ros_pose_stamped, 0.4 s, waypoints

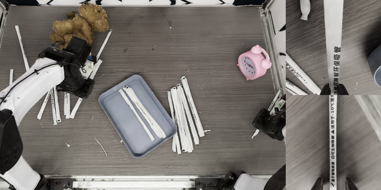R 219 -465 14, 19 -14 -97, -58 -82 0, 27. L 324 184 65, -1 1 -100, -38 -93 0, 7. Camera 52 -29 843, 32 0 -95, 0 -100 0
right_pose: {position: {x: 0.2188, y: -0.4645, z: 0.0141}, orientation: {x: 0.946, y: -0.300, z: 0.114, w: 0.038}}
right_gripper: {position: 0.0266}
left_pose: {position: {x: 0.3237, y: 0.1840, z: 0.0650}, orientation: {x: -0.981, y: 0.192, z: 0.006, w: 0.002}}
left_gripper: {position: 0.0069}

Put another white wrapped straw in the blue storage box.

right_pose: {position: {x: 0.2178, y: -0.4635, z: 0.0168}, orientation: {x: 0.946, y: -0.300, z: 0.114, w: 0.038}}
right_gripper: {position: 0.0062}
left_pose: {position: {x: 0.3050, y: 0.1464, z: 0.1071}, orientation: {x: -0.996, y: 0.086, z: 0.008, w: -0.001}}
left_gripper: {position: 0.0051}
